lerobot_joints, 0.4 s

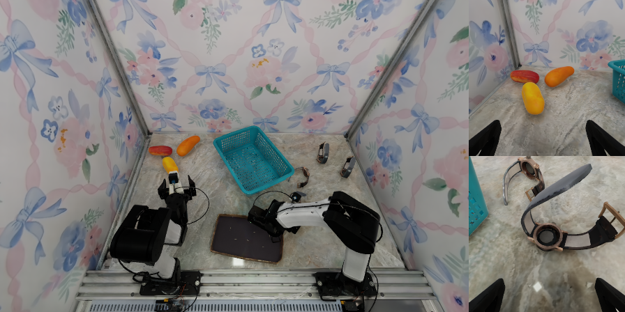R joints 57 110 57 -46 53 102, 262 -144 37, 62 -51 -59, -64 -77 0, 93. L joints -6 90 9 74 -19 0, 352 325 127, 97 23 -11, 23 -97 -3, 93. Camera -125 106 871, 63 -2 -77, 0 -100 2
{"right_j1.pos": 57.4, "right_j2.pos": 109.7, "right_j3.pos": 56.8, "right_j4.pos": -46.4, "right_j5.pos": 53.4, "right_j6.pos": 102.1, "right_grip.pos": 100, "left_j1.pos": -5.9, "left_j2.pos": 89.6, "left_j3.pos": 8.7, "left_j4.pos": 74.0, "left_j5.pos": -19.3, "left_j6.pos": 0.2, "left_grip.pos": 100}

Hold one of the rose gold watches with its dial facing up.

{"right_j1.pos": 57.4, "right_j2.pos": 110.0, "right_j3.pos": 56.8, "right_j4.pos": -47.5, "right_j5.pos": 53.7, "right_j6.pos": 102.1, "right_grip.pos": 100, "left_j1.pos": -5.9, "left_j2.pos": 89.6, "left_j3.pos": 8.7, "left_j4.pos": 74.0, "left_j5.pos": -19.3, "left_j6.pos": 0.2, "left_grip.pos": 100}
